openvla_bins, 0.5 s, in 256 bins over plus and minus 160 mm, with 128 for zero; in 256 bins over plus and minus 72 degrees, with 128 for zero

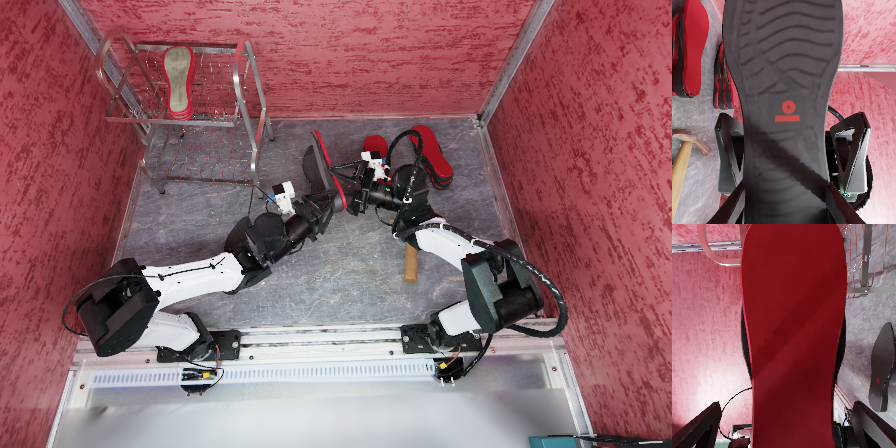R -4 -97 839, -95 -27 15, 0 49 87, 95. L -11 -54 821, 71 -61 35, 3 -47 -88, 49. Camera 955, 1 -46 -89

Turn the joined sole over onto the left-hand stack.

128 128 128 128 128 128 255 128 128 128 128 128 128 92
